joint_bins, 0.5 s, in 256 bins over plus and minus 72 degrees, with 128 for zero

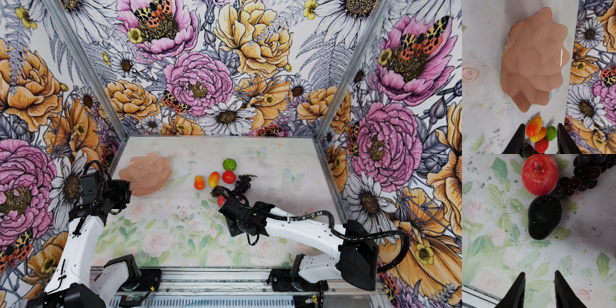R joints 59 77 52 -46 13 36, 177 -76 112, 36 18 -92, 37 -93 -3, 32. L joints 17 54 41 -30 13 -76, 289 352 177, 74 -3 -68, 67 -4 74, 35. Camera -133 -39 893, 64 -2 -77, 0 -100 2

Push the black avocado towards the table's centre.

128 128 127 129 128 128 84 129 128 128 128 128 129 96
